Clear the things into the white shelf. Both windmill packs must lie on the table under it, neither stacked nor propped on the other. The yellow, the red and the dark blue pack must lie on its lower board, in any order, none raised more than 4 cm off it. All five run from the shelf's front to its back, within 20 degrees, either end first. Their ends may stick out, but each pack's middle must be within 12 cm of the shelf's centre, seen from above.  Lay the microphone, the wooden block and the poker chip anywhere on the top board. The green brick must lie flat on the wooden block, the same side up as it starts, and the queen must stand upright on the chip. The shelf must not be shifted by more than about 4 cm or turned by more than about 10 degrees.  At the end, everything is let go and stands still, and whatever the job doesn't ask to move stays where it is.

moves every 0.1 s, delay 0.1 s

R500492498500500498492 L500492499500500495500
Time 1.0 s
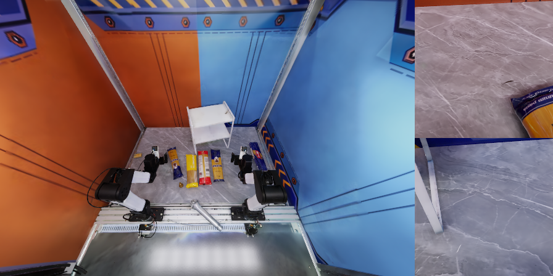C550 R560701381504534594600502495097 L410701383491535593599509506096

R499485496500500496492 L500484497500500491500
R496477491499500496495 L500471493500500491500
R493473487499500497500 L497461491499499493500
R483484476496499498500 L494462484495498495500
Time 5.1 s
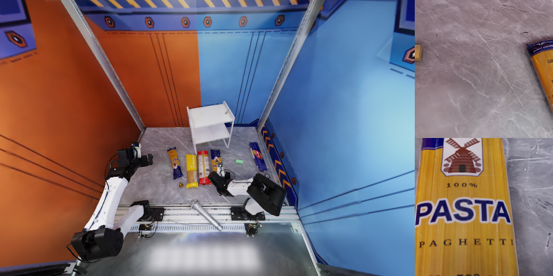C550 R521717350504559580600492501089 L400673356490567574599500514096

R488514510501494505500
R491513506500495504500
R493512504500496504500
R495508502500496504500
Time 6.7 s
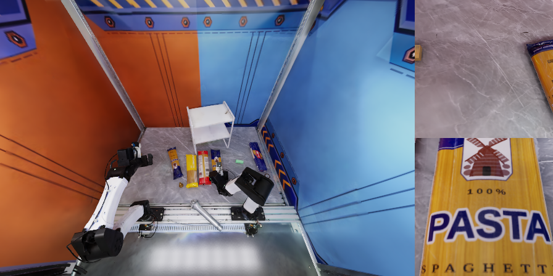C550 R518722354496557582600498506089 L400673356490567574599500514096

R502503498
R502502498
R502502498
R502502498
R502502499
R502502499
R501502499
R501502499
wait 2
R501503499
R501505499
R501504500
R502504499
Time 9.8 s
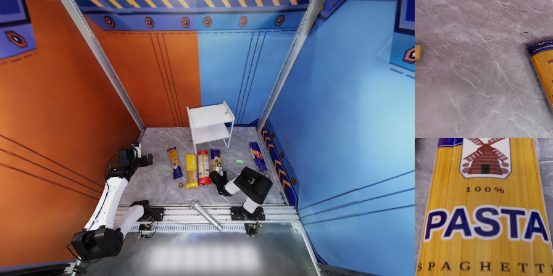C550 R518722355496557582600498506071 L400673356490567574599500514096

R501503499
R501502499
R499490504502501501490
R496478508505502504490
R495465512508503506490
R493452517512504509490
R495446519513504509490
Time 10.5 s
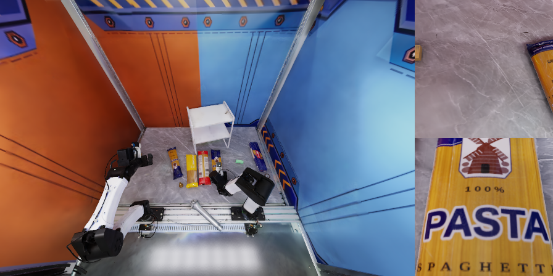C550 R519722354497559581600496506071 L400673356490567574599500514096

R496439524514504510490
R501437532516504511490
R504435540519503512490
R500434550521501512490
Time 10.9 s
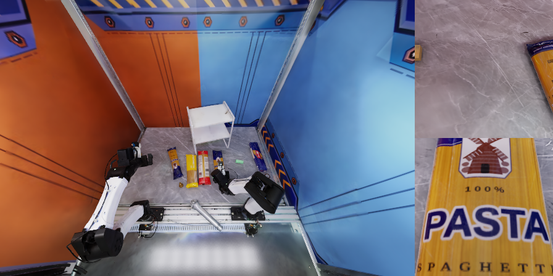C550 R523719353499563578600494507071 L400673356490567574599500514096

R494433557524499513490
R487433570526495513490
R482433581527492513490
R478433591529489512490
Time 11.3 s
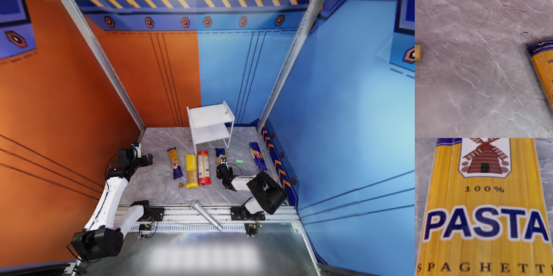C550 R529719360498565576600494508071 L400673356490567574599500514096

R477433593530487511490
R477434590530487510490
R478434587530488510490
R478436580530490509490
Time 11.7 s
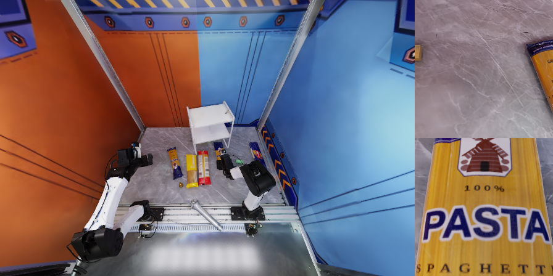C550 R528718380489562578599498515065 L400673356490567574599500514096

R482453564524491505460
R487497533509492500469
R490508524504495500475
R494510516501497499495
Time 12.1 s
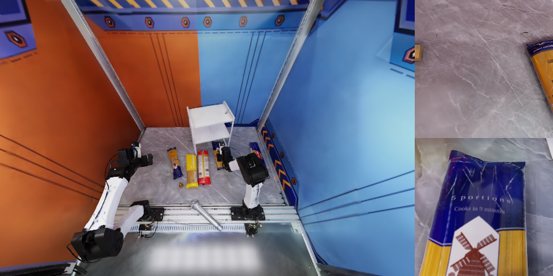C550 R524715395482553583597499522003 L400673356490567574599500514096

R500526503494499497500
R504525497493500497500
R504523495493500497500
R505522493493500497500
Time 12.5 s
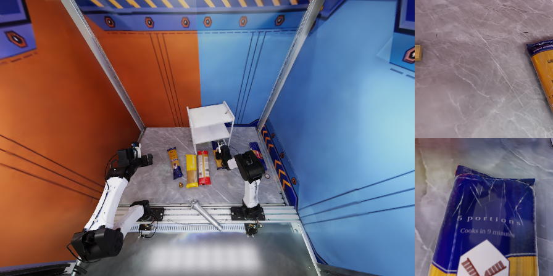C550 R522715399480550584597499524000 L400673356490567574599500514096

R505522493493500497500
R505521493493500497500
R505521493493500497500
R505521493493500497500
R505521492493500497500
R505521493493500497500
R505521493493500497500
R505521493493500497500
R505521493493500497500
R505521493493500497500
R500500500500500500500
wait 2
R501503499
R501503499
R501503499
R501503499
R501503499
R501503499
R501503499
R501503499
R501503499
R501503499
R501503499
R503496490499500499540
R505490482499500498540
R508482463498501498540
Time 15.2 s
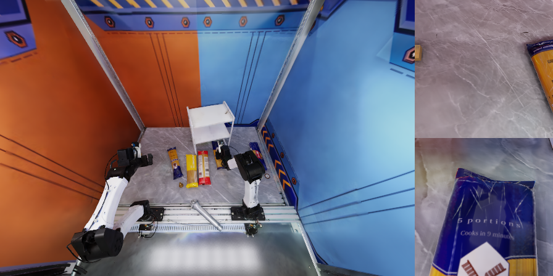C550 R522715398480550584597499524026 L400673356490567574599500514096

R511474451498502498540
R510468443500504498540
R507459447504506500524
R505452451507509502508
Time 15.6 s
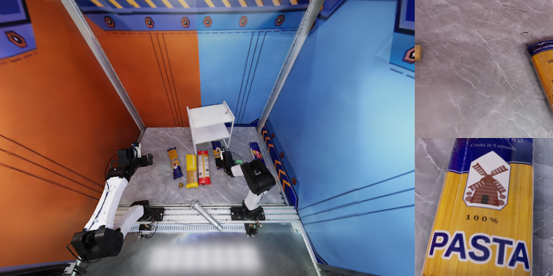C550 R526716378481561577596497526084 L400673356490567574599500514096

R506453452507512502500
R506460455506514502500
R507468457504516502500
R509476468503516502500
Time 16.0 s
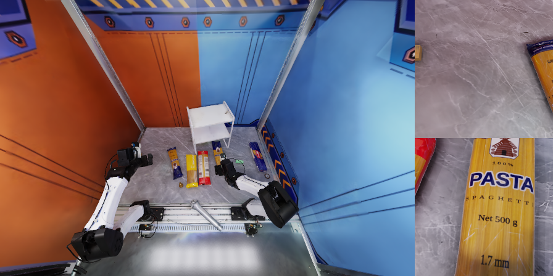C550 R525707359484562577597496524089 L400673356490567574599500514096

R510481477504516502500
R511482492506514502500
R508481502508511503500
R505478510509509505500
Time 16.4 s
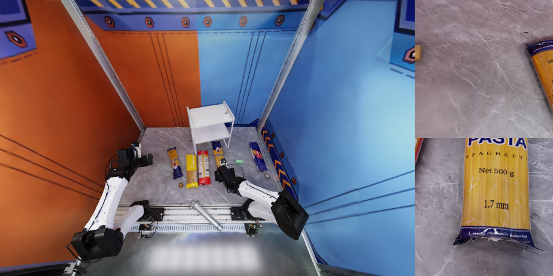C550 R526707348492567574598493517089 L400673356490567574599500514096

R501475512511507507500
R498474514512506507500
R497472515512505508500
R496475514511504507500
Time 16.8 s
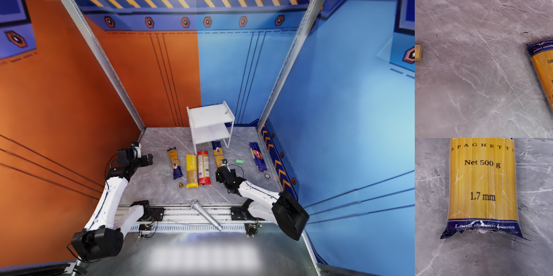C550 R528707348496567574599492513089 L400673356490567574599500514096

R494480512509502506500
R494486509507501505500
R495490506504501503500
R496494504502500502500
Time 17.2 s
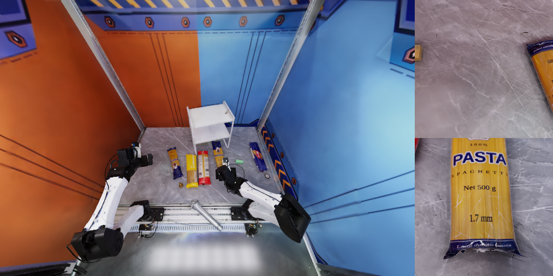C550 R528702350495561579599495509089 L400673356490567574599500514096

R497496502
R497497501
R498498501
R498499500
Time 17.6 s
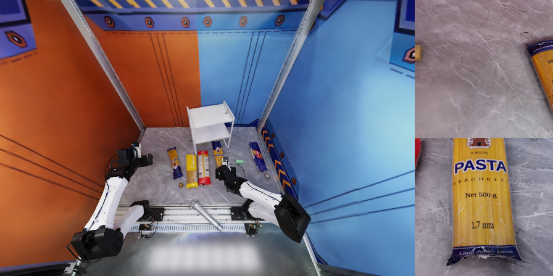C550 R527701351495560580600496509089 L400673356490567574599500514096

hold
hold
hold
hold
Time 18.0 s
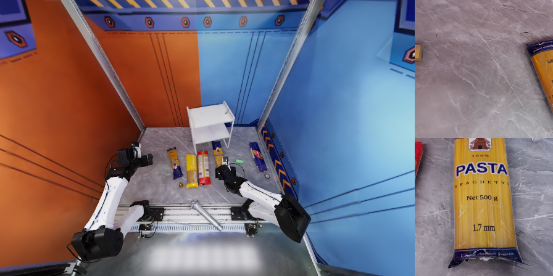C550 R527701351495559580600497509089 L400673356490567574599500514096

R500502499
R500502499
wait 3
R499506508
R499510518500499500500
R496516533500497500500
R494517546502496501500
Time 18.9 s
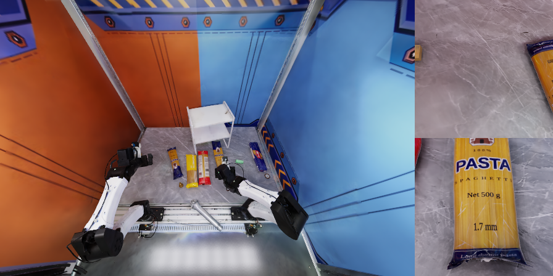C550 R527704353495562579599496509089 L400673356490567574599500514096

R489516552504495502500
R486514555506494503500
R485512548507494504500
R487512540507495504500
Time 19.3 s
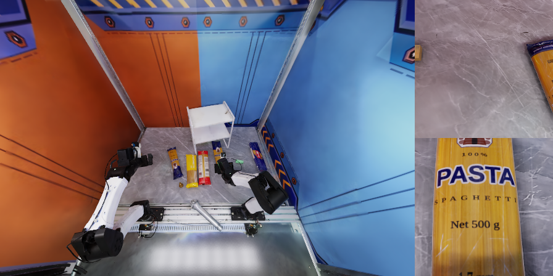C550 R527714367495565576599495511089 L400673356490567574599500514096

R490512529506496503500
R493513522505497503500
R496511516505498502500
R497510512504498502500
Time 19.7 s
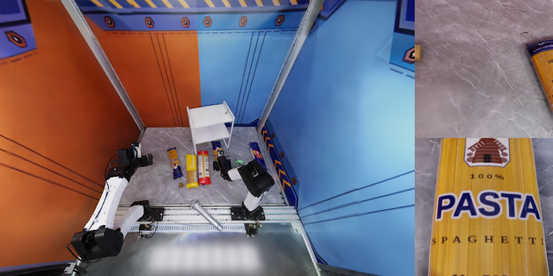C550 R524720375492563577599496514089 L400673356490567574599500514096

R498508510504499501500
R499507508503499501500
R501505506
R502505503
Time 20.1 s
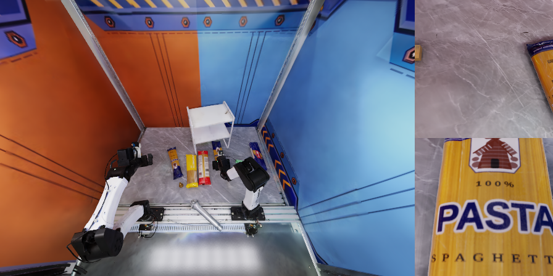C550 R523722377490560579599498515089 L400673356490567574599500514096

R503505501
R503505500
R503505500
R503505500
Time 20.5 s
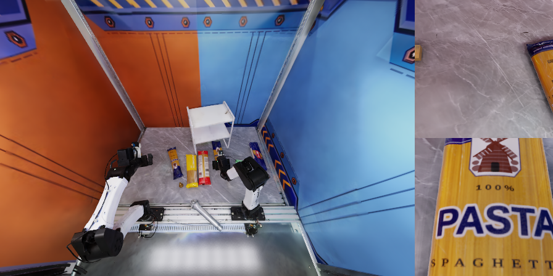C550 R523722378489560579599498515089 L400673356490567574599500514096

R503505499
R503504498
R502504497
R502504497
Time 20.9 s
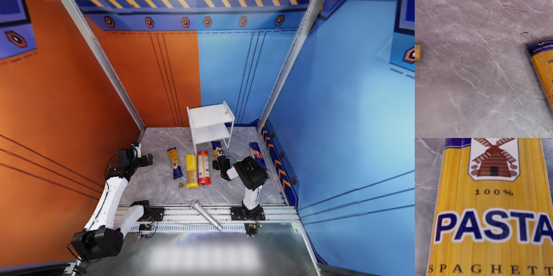C550 R523722379489559580599498515089 L400673356490567574599500514096

R502504497
R502504497
R502504497
R502504497499501499460
R502504497499501499460
R502504497499500499460
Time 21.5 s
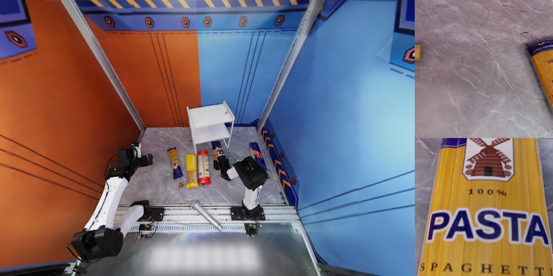C550 R523722379489559580599498515073 L400673356490567574599500514096

R502504497499500499460
R502504497499500499460
R502504497499500499460
R502504497
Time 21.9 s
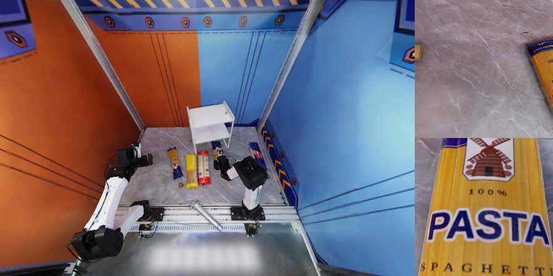C550 R523722379489559580599498515071 L400673356490567574599500514096

R501504497
R502504497
R502504497
R501504497
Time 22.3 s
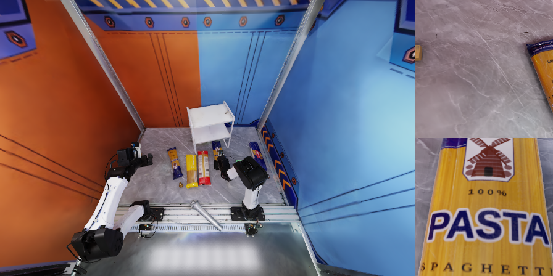C550 R523722379489558581599498515071 L400673356490567574599500514096

R501504497
R502504497
R502503497
R502503497
R501503497
R502503498
R502503498
R502503498
R501503498
R501502498
R501502499
R501502499
R501502498
R501502499
R501502499
R501502499
R500502499
R501502499
R501501499
R498485505503501502490
R495469512508501504490
R494451518512502506490
R491434524517502508490
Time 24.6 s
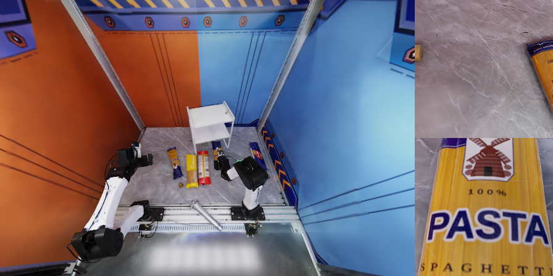C550 R524722378490559580599497515071 L400673356490567574599500514096

R490426527519502509490
R488418531521501510490
R488419541523499512490
R487421551525497513490
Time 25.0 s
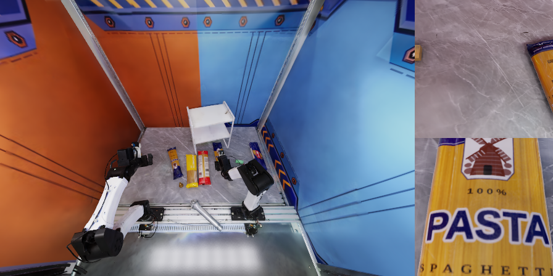C550 R526720375492564576599493516071 L400673356490567574599500514096

R487429564527494514490
R487437571529492514490
R481440576530491514490
R476441576530492513490
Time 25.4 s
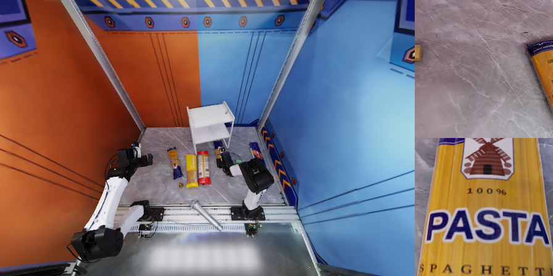C550 R529721382490565575598493518071 L400673356490567574599500514096

R474455562523493511490
R476470549518494509490
R482485533512496507490
R488500521506497505490
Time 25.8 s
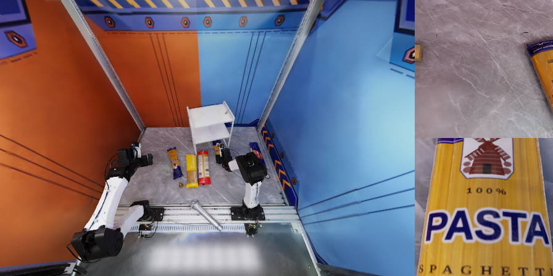C550 R526722391485562577597495522071 L400673356490567574599500514096

R500500500500500500490
R500500500
R501495499
R501495500
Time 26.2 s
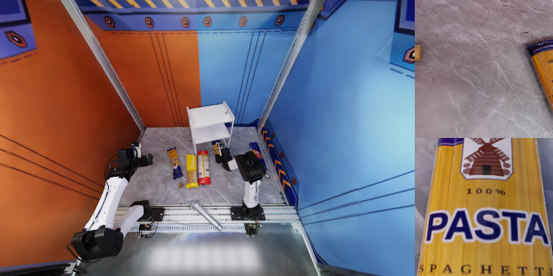C550 R526722393484561578597497522071 L400673356490567574599500514096

R501495500
R501495500
R501495500
R501495500
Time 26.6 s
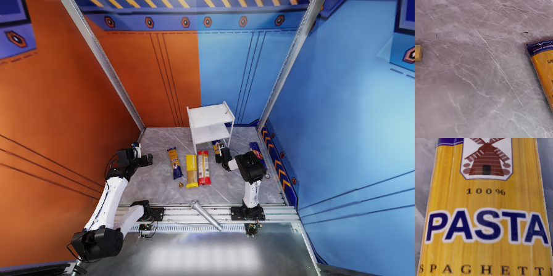C550 R526722392484561577597496523071 L400673356490567574599500514096

R500495501
R500495502
R500496503
R499496503
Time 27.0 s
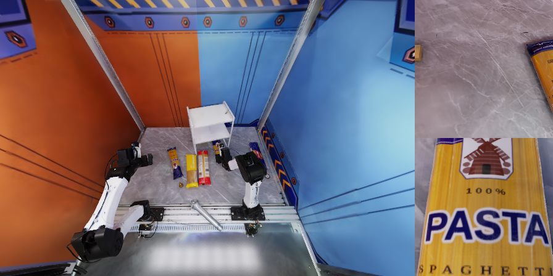C550 R526722392485563576597495523071 L400673356490567574599500514096

R499496503
R499496503
R497479510510500505490
R495462516518500509490
R492446522525500511490
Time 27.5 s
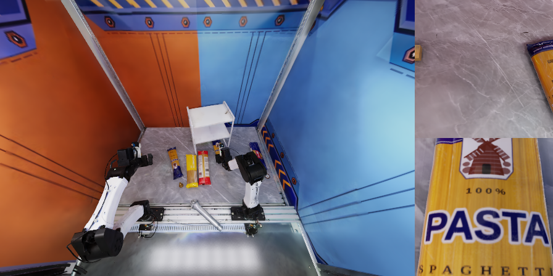C550 R526722392485563576597496523071 L400673356490567574599500514096

R489429531532500513490
R486428537531499512490
R484427542531498512490
R482428545530498512490
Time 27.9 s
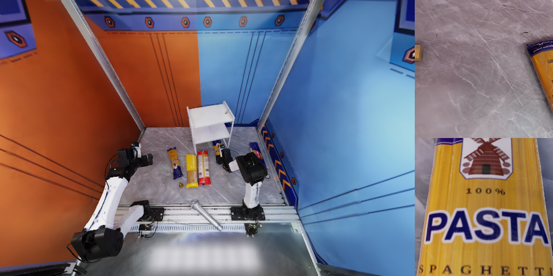C550 R527722390485562577597496522071 L400673356490567574599500514096

R480428549529498512490
R481446544523498510490
R482464539518498509490
R486479529513498507490
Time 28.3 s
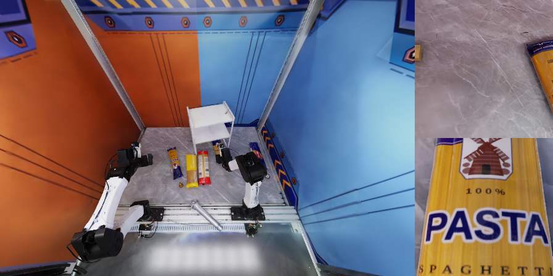C550 R526722392485562577597495523071 L400673356490567574599500514096

R489494519508498506490
R490493517508498505490
R490492516508498505490
R491492515508498505490
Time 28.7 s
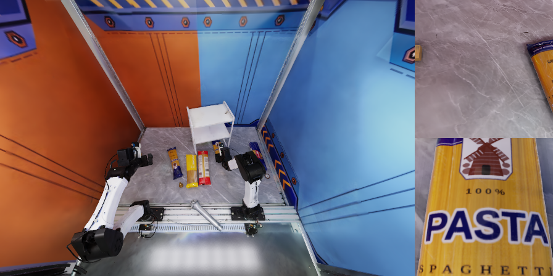C550 R525722394484561578597496523071 L400673356490567574599500514096

R491492515507498505490
R491492514507498505490
R491492514507498505490
R491492514507498505490
R491492514507498505490
R492492513507498504490
R493492511507498504490
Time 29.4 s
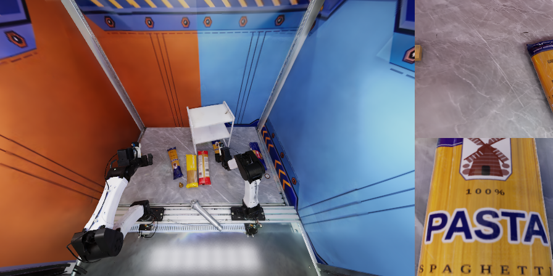C550 R525722394483560578597497523071 L400673356490567574599500514096

R493492511507498504490
R493492511507498503490
R493492511507498503490
R493492511506498503490
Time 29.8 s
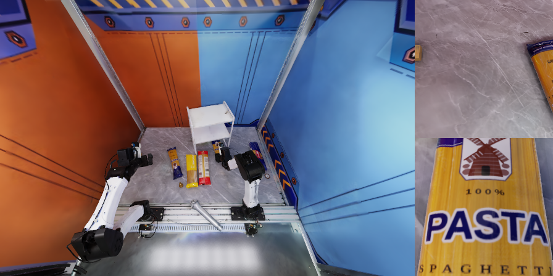C550 R525722395483560578597497523071 L400673356490567574599500514096

R493492510506498503490
R493492511506498503490
R493492510506498503490
R494492510506499503490
R494492509506499503490
R494492509506499503490
R494492509506499503490
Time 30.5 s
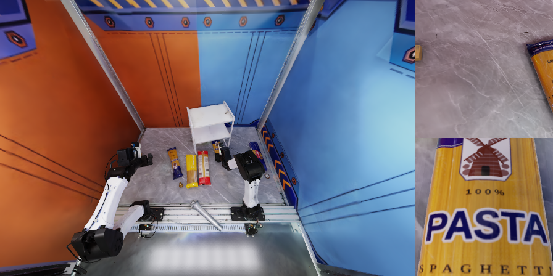C550 R525722395483560578597497523071 L400673356490567574599500514096

R495492509506499503490
R495492508506499503490
R494492508505499503490
R494492508505499503490
R495492508505499503490
R495492508505499503490
R495492508505499503490
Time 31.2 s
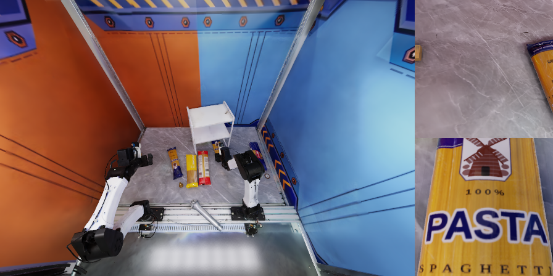C550 R525722395483559579597497523071 L400673356490567574599500514096

R495492507505499503490
R495492507505499503490
R495492507505499503490
R495492507505499503517
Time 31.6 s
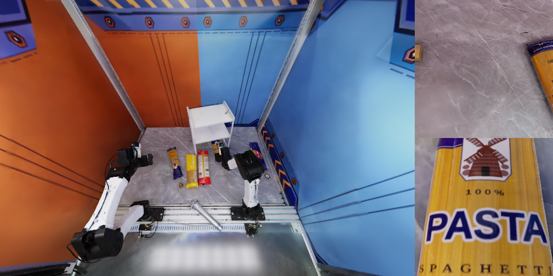C550 R525722395483559579597497523071 L400673356490567574599500514096

R495492507505499503517
R495492507505499503516
R495492505504499503500
R496492504503499502500
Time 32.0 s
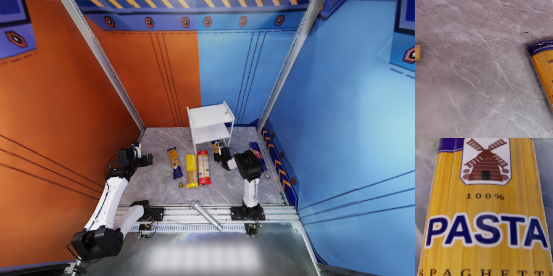C550 R524722396482558580597497523086 L400673356490567574599500514096

R497493504503499502500
R499487499503499502500
R500482493503499502500
R503471483503500502500
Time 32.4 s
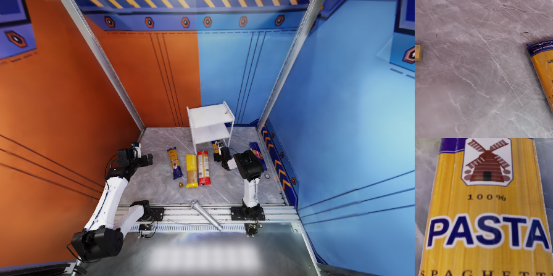C550 R524722396482557580597498524087 L400673356490567574599500514096

R506461474
R507449469503500502500
R507442469505501502500
R500451465504502502500
